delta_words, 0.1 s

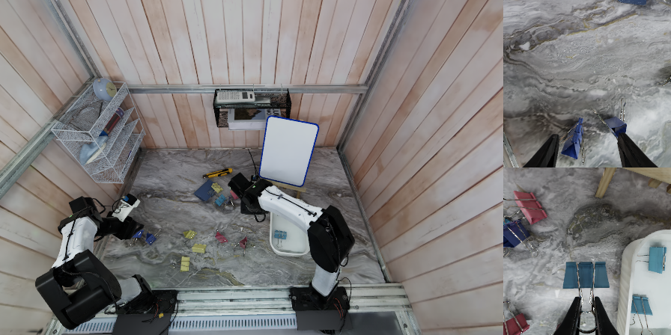R 18 780 423, 6 93 35, 100 -6 -2, 17. L -454 786 359, 26 84 47, 88 -2 -47, 56. Camera 895, 0 78 63, 100 0 0

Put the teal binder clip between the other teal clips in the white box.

R right 58 up 15 near 41 tipaway 2 cw 7 tipleft 2 close 17 L right 67 down 3 away 21 tipnear 1 ccw 7 tipleft 1 open 1
